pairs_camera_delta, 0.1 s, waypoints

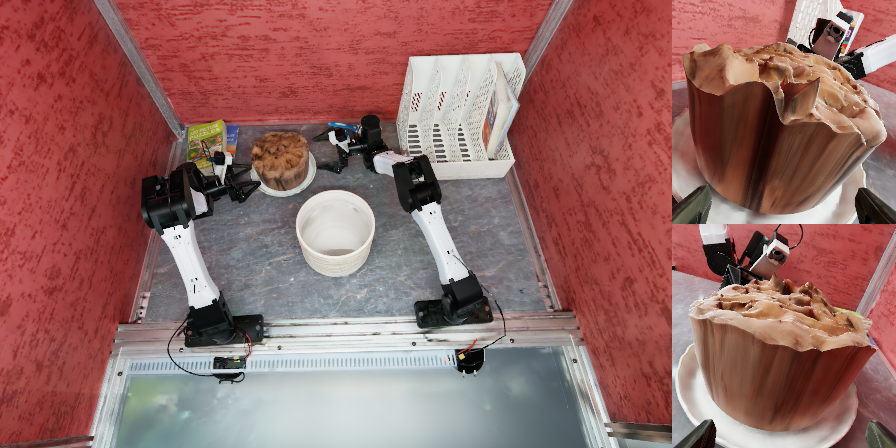R -56 -229 1126, -99 16 -2, -16 -96 22, 89. L -265 -152 1100, 88 -38 28, 46 62 -63, 86. Camera 957, -1 -46 -89

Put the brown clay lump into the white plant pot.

R: position x=-3 y=+8 z=+4 rotation rx=-1.6 ry=-0.1 rz=-1.3 | L: position x=-5 y=-5 z=-7 rotation rx=+1.0 ry=-0.5 rz=-0.1 grip=+1
